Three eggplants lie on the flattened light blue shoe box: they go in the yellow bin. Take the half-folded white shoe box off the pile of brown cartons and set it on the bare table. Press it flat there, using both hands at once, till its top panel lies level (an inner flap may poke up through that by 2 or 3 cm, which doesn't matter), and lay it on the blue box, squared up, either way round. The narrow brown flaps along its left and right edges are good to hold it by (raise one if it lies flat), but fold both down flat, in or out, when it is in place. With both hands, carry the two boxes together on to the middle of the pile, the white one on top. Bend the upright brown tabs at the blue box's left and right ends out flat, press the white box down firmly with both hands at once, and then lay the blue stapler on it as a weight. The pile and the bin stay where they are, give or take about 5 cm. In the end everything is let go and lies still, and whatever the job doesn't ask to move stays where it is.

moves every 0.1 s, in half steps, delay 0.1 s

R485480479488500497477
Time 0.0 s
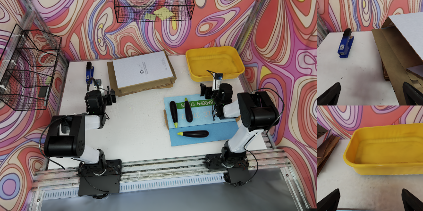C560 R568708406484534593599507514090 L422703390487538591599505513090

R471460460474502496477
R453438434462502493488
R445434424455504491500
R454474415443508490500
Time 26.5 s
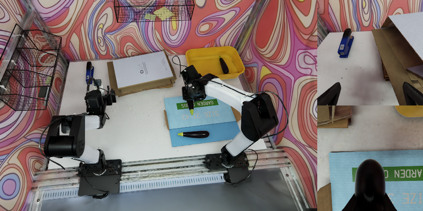C560 R540703384495592539599501510029 L422703390487538591599505513090

R551456594518494503500
R551458594518494503500
R551456594518494503500
R551454598518494503500
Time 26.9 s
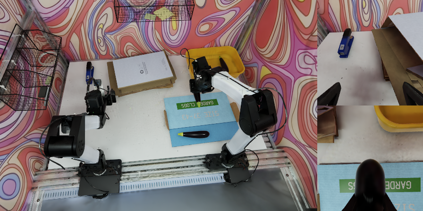C560 R549702394494592539599502510029 L422703390487538591599505513090

R553454598520496501500
R557454596518496501500
R557458594518496499500
R559460594518496499500
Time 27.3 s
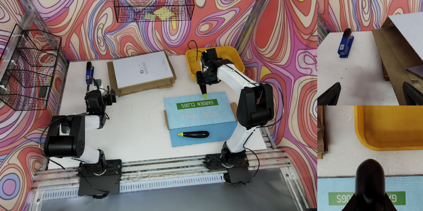C560 R558700406494591542599502510029 L422703390487538591599505513090

R560464592516496499500
R558468592516498499500
R557470596516498499500
R555472594514498499500
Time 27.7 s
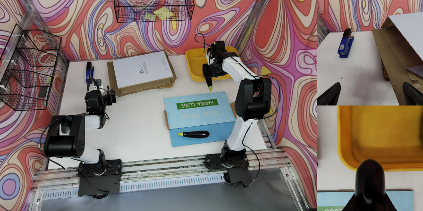C560 R567699418493590544599503510029 L422703390487538591599505513090

R553478596514498497500
R551482596514498497500
R549486594512498497500
R547488596514500497500
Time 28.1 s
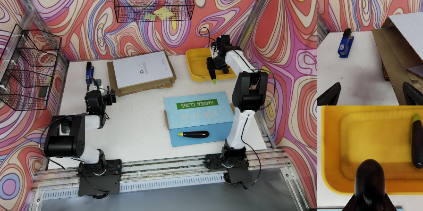C560 R574701432494589545599502510029 L422703390487538591599505513090

R545488597516500499500
R543488597516500499500
R535484575514500499500
R533492573516500497500
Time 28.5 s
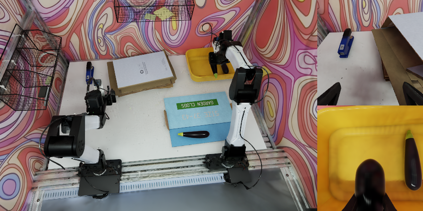C560 R579704445493587548600502510029 L422703390487538591599505513090

R533500573518500497500
R536508589522500498500
R535504577520502497500
R530520560516502497500
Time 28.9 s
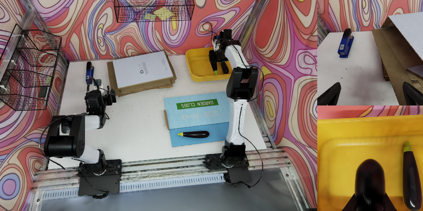C560 R581709453493586550599502510029 L422703390487538591599505513090

R527532546514502497500
R525546540512502497500
R525552540512502497500
R524542534510502497500
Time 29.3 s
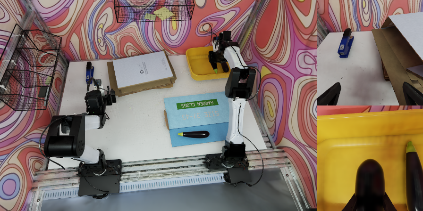C560 R581714456493586551599502510029 L422703390487538591599505513090

R524540528508502497500
R523528522508502497500
R523516522510502497500
R523510522510502497500
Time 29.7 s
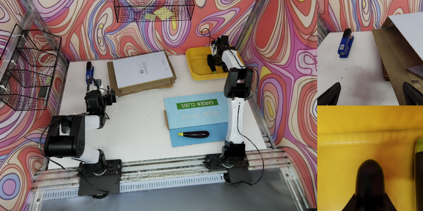C560 R581722457493586550599502510029 L422703390487538591599505513090

R523510522510502497500
R523510522508502497500
R523510520508502497500
R523510520508502497500
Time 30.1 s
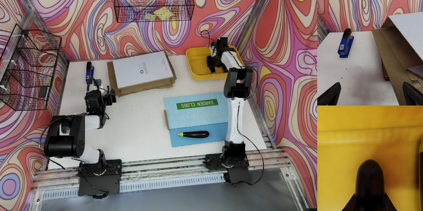C560 R581725457493586550599502511029 L422703390487538591599505513090

R523502520510502497500
R523498520510502497500
R523498520508502497500
R521498516508502497529
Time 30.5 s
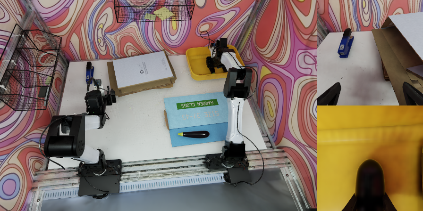C560 R581726457493586551599502511029 L422703390487538591599505513090

R521498516508502497529
R521498516506502496518
R519494515506504496500
R515490515506502498500
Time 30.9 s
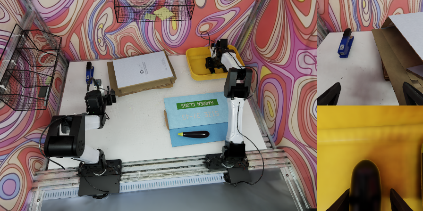C560 R583728458493586550599502510057 L422703390487538591599505513090

R507482515508502499500
R503482512506500498500
R501486508
R500488504
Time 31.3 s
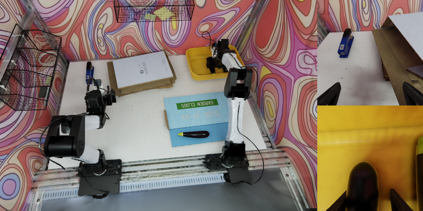C560 R584726459494585553600501510057 L422703390487538591599505513090

R500494500
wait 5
R498502496
hold
hold
R495472482494490502500
R492442467490480503500
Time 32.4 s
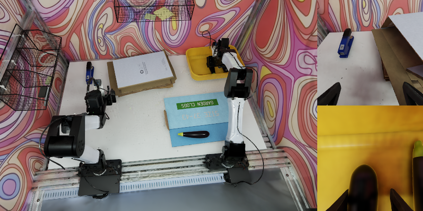C560 R584726459494585552599500510057 L422703390487538591599505513090

R487394459494466504500
R485344461504458504500
R486358471510466505510
R482358449512462503510
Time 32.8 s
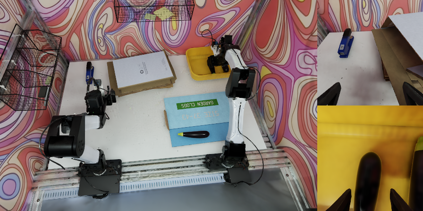C560 R584715454486587547597502525061 L422703390487538591599505513090

R478374420510458501506
R475404398504458500500
R475422400504462500500
R476438410504466500500
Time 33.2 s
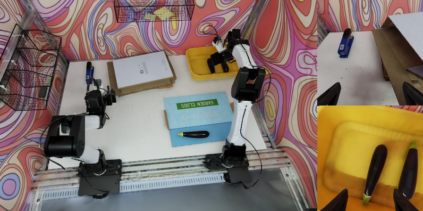C560 R582701441479587545591500541067 L422703390487538591599505513090

R479458434504474502500
R477466432504474502500
R475468424502474502500
R472464412502472502500
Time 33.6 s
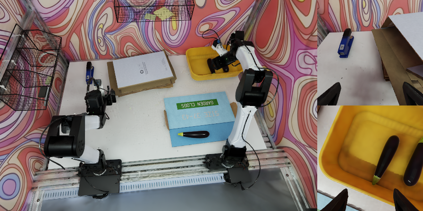C560 R579699429475588540585501552067 L422703390487538591599505513090

R477456434506476502500
R475458432508476503500
R471470426506474504500
R466480409502472504500
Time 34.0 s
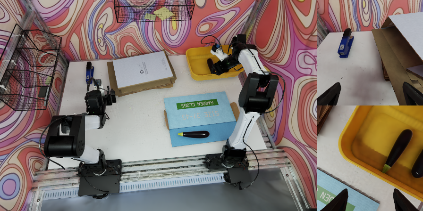C560 R577696418472589537579500561067 L422703390487538591599505513090

R471476432504476504500
R467476431504476504500
R461480425502474504500
R459488407498472504500
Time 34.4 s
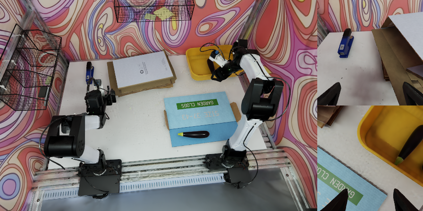C560 R575695407469589533572500569067 L422703390487538591599505513090

R463486423500476504500
R459484423500474504500
R456488417500472504500
R453492402498470504500
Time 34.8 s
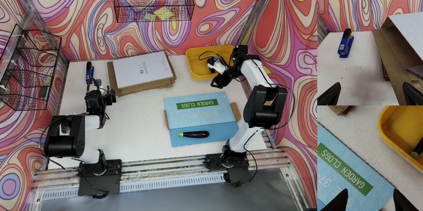C560 R572695396467590529565499576067 L422703390487538591599505513090

R458490419498474506500
R460490421498474506500
R460494417498472506500
R455498401494470506500
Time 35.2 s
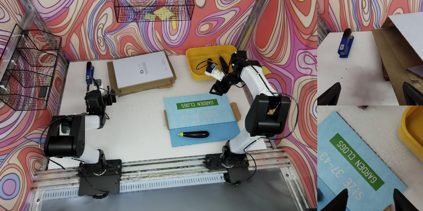C560 R568694385464590525555499583067 L422703390487538591599505513090

R460494417496476506500
R460492417498476506500
R460496413496474506500
R457498401494470504500
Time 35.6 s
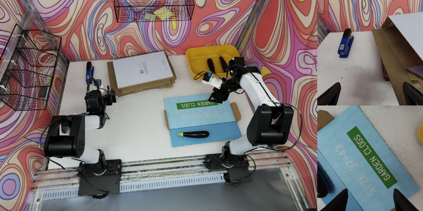C560 R563694373463591520545499589067 L422703390487538591599505513090

R464496419496476506500
R464496417496476506500
R462500411498474504500
R457500405498470504500
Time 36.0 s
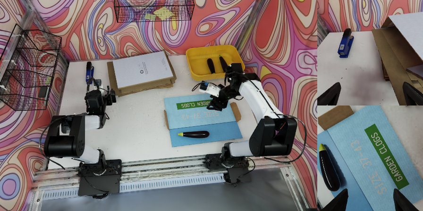C560 R559694362461591515534499594067 L422703390487538591599505513090

R455502401498468504500
R459508403498470504500
R461514405498472504500
R470524418494476504500
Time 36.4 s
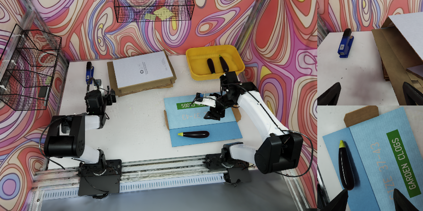C560 R552695349459591511518496598067 L422703390487538591599505513090

R481530434494480502500
R488534449492486501500
R489530457492488501500
R490522465496488502500
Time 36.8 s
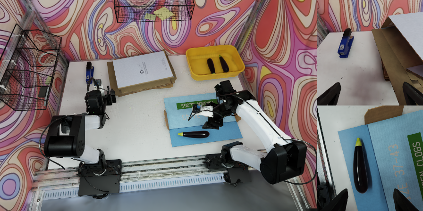C560 R551700340459591504510500600067 L422703390487538591599505513090

R490516473498490502500
R490514475498490502500
R492514475498492502500
R494514475498492502500
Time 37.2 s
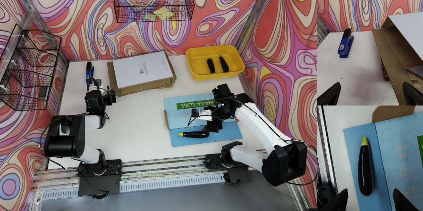C560 R550702338459591502505500600067 L422703390487538591599505513090

R494514475496494502500
R493512479498494502500
R495508484
R497504486
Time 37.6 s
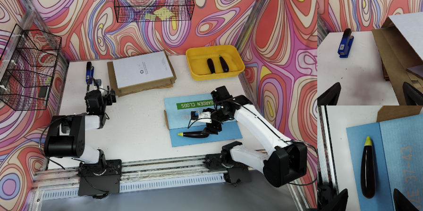C560 R549704336460591501503500600067 L422703390487538591599505513090

R497502488
R497502488
R497502488
R499502488
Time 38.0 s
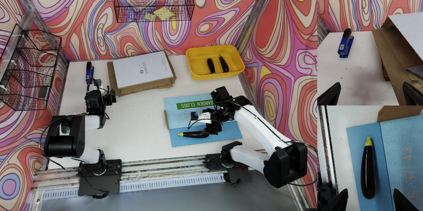C560 R549704336459591501502500600067 L422703390487538591599505513090

R499502492
R498500494
R496500496
R496498498
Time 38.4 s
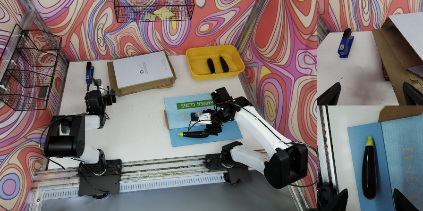C560 R549704335459591501502500600067 L422703390487538591599505513090

R498498498
hold
hold
hold
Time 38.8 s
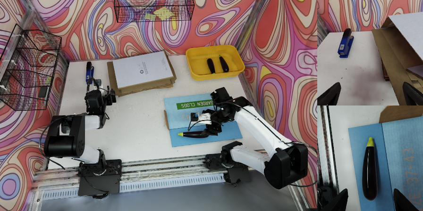C560 R549704335458591501502500600067 L422703390487538591599505513090

hold
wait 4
R493526514506500502495
R486552525512502505495
R486550523510502505492
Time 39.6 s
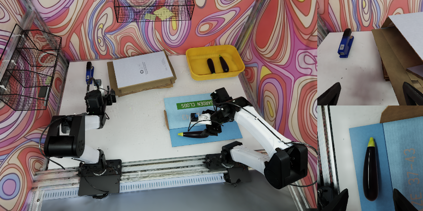C560 R549707335458591500502500600063 L422703390487538591599505513090

R491548519508502503495
R491540515508502503500
R494546506504502502500
R496542502500502500500
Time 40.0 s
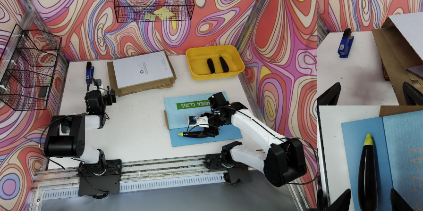C560 R548715335458591501502500600058 L422703390487538591599505513090

R496532504
R495526508
R498522506502502500500
R498522504
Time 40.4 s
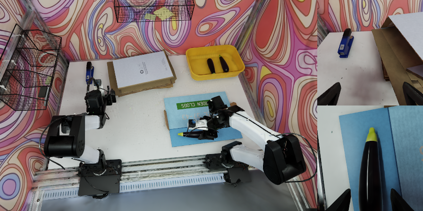C560 R548720334458591500502501600058 L422703390487538591599505513090

R498520504
R498522502
R498520500500502500500
R498516502
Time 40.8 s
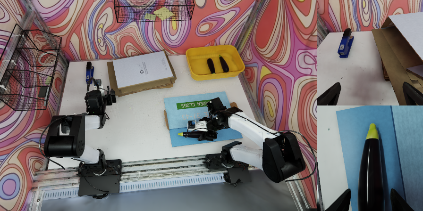C560 R548723334459591499502502600058 L422703390487538591599505513090

R498508504
R498504504502502500495
R498504502502502500495
R498504502500502500490
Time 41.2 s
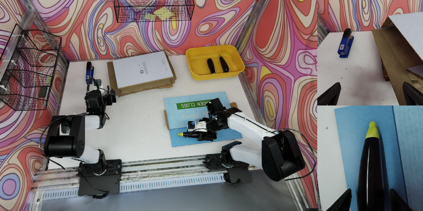C560 R548723334459591500502502600054 L422703390487538591599505513090

R500504502500502500490
R500502502500502500490
R500502500500502500490
R500502500500500500490
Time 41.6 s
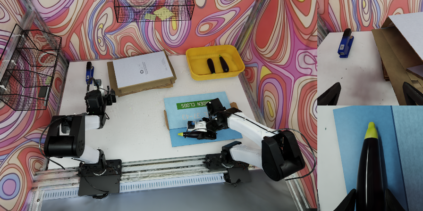C560 R548724334458591500503501600039 L422703390487538591599505513090

R500502500500500500490
R500500500500500500490
R500500500500500500490
R500500500500500500490
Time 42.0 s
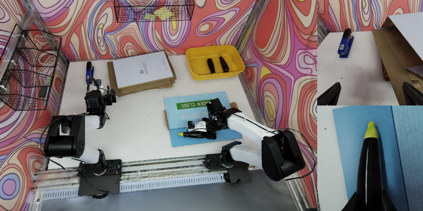C560 R548724334458591500503502600029 L422703390487538591599505513090

R500500500500500500495
R500500500500500500495
R500500500500500500495
R500500500500500500505
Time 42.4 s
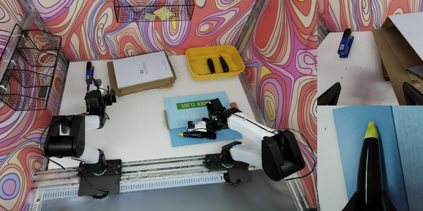C560 R548724334458591500503502600029 L422703390487538591599505513090

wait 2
R504468500498510498500
R506434502494522496500
R506394534500536498500
R506372563506548498500
R517400575504548498500
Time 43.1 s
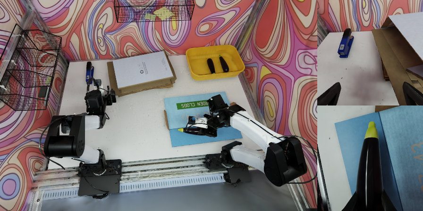C560 R547711339457590507515500599029 L422703390487538591599505513090

R527434576498546496500
R533462577494542496500
R526472562498532496500
R525474570502530496500
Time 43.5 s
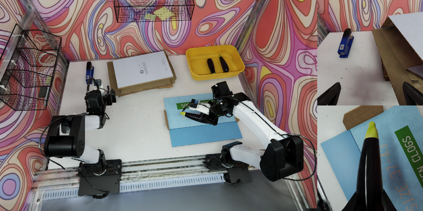C560 R550704350460591513535502594029 L422703390487538591599505513090

R526472580506530496500
R531472598506532496500
R526476584508526497500
R526474586508528497500
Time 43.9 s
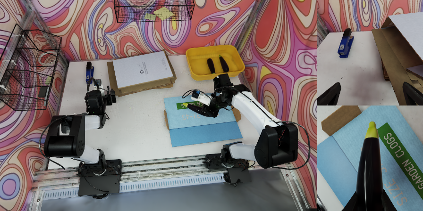C560 R553702361463591517548503588029 L422703390487538591599505513090

R528472590508530497500
R533472605506534494500
R528476582506528494500
R530476580506528496500
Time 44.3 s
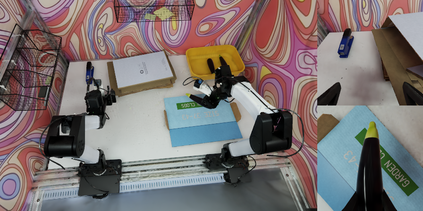C560 R555700372467592521559503581029 L422703390487538591599505513090

R532476582506530496500
R537474601504536496500
R531478578506528494500
R531478578506528494500
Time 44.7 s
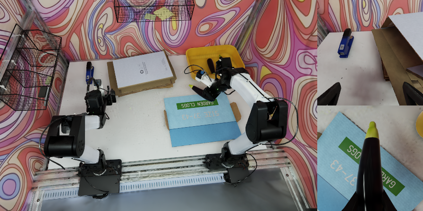C560 R558699384470592525569503572029 L422703390487538591599505513090

R534476581504530494500
R539474599504536494500
R535480579504530496500
R533484573502530496500
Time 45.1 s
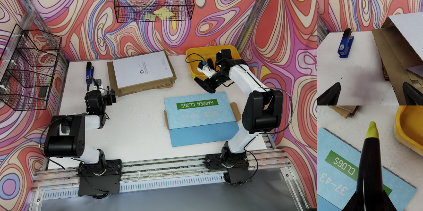C560 R561697396475592529578502563029 L422703390487538591599505513090

R533484579502532496500
R535482599504536496500
R533488577504530496500
R533494573502530496500
